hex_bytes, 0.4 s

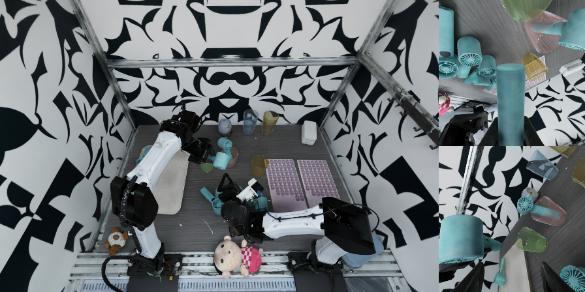R 42 684 373, -10 12 99, 50 87 -6, 59. L -26 662 460, 59 81 7, 37 -35 86, 22. Camera 887, 0 78 62, 100 0 0

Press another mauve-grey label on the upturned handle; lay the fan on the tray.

939A4B88154B68C8E99327C583C8417417DCAB0E0F
